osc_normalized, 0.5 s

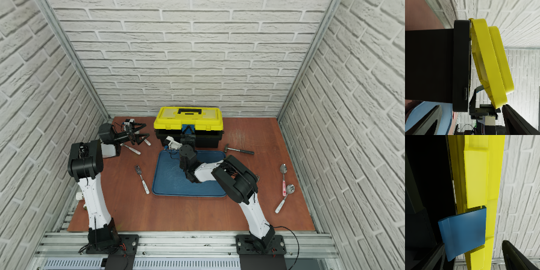R 459 5 188, 100 -3 2, -2 -3 100, 69. L 513 246 137, 40 -91 0, 2 1 100, 71. Camera -121 -58 895, 62 -1 -78, 0 -100 1

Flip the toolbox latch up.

[-0.006, 0.000, 0.201, 0.002, 0.062, 0.005, -0.47, 0.019, -0.071, -0.010, 0.000, 0.000, 0.000, -0.57]
